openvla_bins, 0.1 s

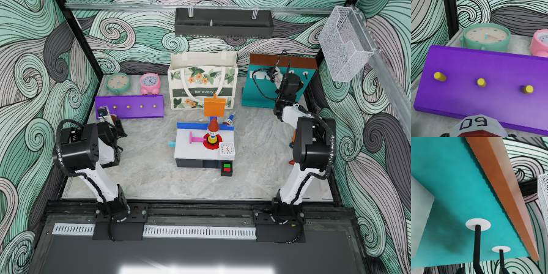R 380 -249 982, 46 -63 63, 44 -46 -77, 26. L -417 -77 1014, -23 -67 71, 97 -20 13, 45. Camera 931, 1 -51 -86

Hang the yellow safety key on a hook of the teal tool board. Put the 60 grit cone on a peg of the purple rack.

128 127 129 128 124 125 0 128 128 128 128 128 128 0
